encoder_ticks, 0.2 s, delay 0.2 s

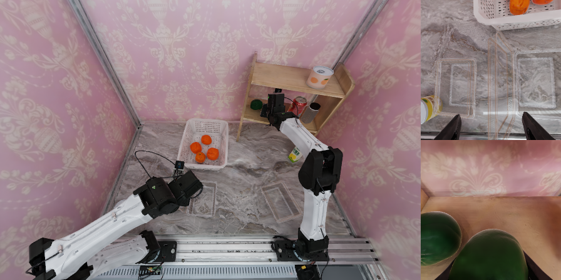R joints 10 125 115 -21 23 13, 618 -267 245, 85 -26 -47, -29 -96 0, 57. L joints -53 63 61 -75 -29 -42, 181 201 198, 51 13 -85, -8 -98 -19, 70. Camera -53 66 798, 63 0 -77, 0 -100 0
2161,3468,3355,1810,2311,2198,57,1446,2763,2741,1193,1719,1572,70

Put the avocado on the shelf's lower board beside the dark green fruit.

2153,3483,3373,1818,2304,2187,50,1446,2763,2741,1193,1719,1572,71
